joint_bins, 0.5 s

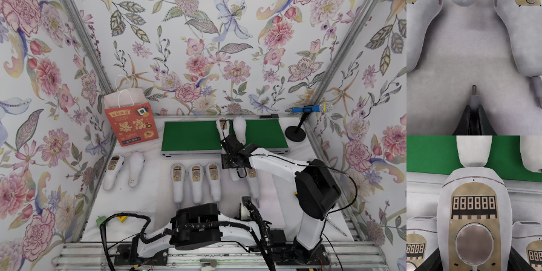R joints 38 106 76 -34 15 29, 371 -65 82, 49 6 -87, 11 -99 -1, 63. L joints -87 132 89 -49 -54 -92, 160 -100 15, 80 7 -59, 9 -100 0, 9. Camera -136 62 875, 64 1 -76, 0 -100 -1

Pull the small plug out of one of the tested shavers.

127 131 139 117 127 127 91 129 111 108 145 138 146 0
